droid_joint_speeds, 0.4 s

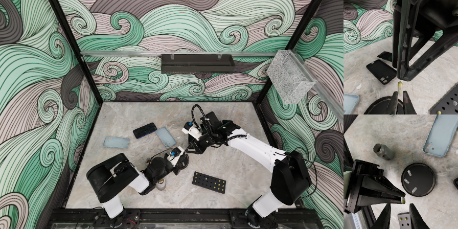R joints 33 94 71 -42 -32 -9, 270 -22 168, 4 64 -76, 77 -51 -39, 27. L joints -49 98 19 69 0 1, 258 0 126, 64 -75 -17, -77 -64 -3, 10. Camera -135 62 908, 64 0 -77, 0 -100 0

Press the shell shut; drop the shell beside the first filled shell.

[0.08, -0.49, -0.48, 0.21, 0.49, 0.54, 0.70, 0.01, -0.03, 0.00, -0.07, 0.01, -0.04, 0.92]
